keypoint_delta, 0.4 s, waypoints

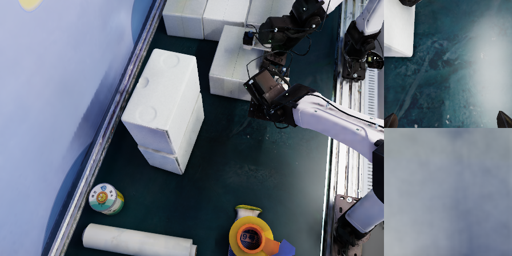R 169 823 638, -36 92 15, 28 -5 96, 96. L 169 781 429, 14 86 50, 97 -1 -25, 96. Camera 896, -9 90 43, 100 10 0

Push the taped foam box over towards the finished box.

R381499517459476503471486509 L503499494504500497496500501
